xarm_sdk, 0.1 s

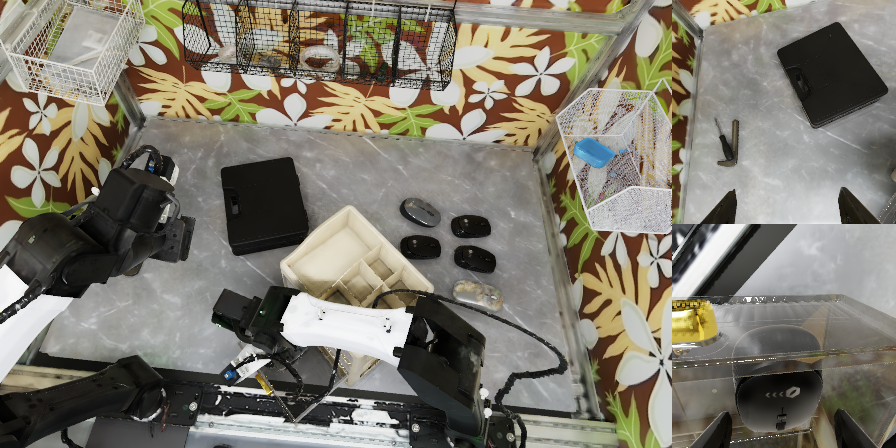R 124 63 64, 15 8 -99, 69 71 16, 62. L 235 240 304, 67 6 -74, -8 -99 -15, 66. Camera -91 -46 887, 52 2 -86, 9 -100 3
right.set_servo_cartesian([124.4, 62.8, 64.0, 170.9, 3.0, 135.4])
right.set_gripper_position(549)
left.set_servo_cartesian([235.0, 240.4, 303.5, -168.4, -40.7, -12.1])
left.set_gripper_position(584)

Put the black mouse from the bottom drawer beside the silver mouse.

right.set_servo_cartesian([124.4, 60.8, 52.7, 171.3, 3.1, 135.2])
right.set_gripper_position(553)
left.set_servo_cartesian([235.1, 240.1, 303.7, -168.4, -40.8, -12.0])
left.set_gripper_position(591)
